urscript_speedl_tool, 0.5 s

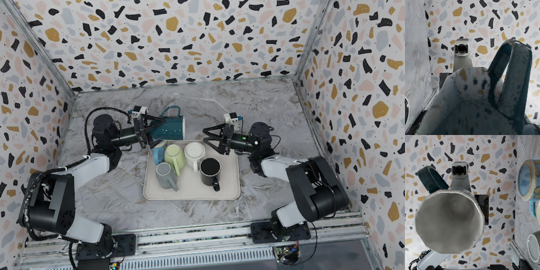R -4 723 464, -97 0 24, 0 100 -2, 56. L -151 694 480, 96 1 27, 1 -100 2, 77. Camera 943, -2 84 54, 100 2 0

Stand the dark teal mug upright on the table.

speedl(in_tool([-0.005, 0.007, 0.055, -0.01, 0.00, 0.01]), a=5) # right
rq_move(108) # right
speedl(in_tool([0.000, 0.001, 0.000, 0.00, 0.00, 0.00]), a=5) # left
rq_move(158) # left
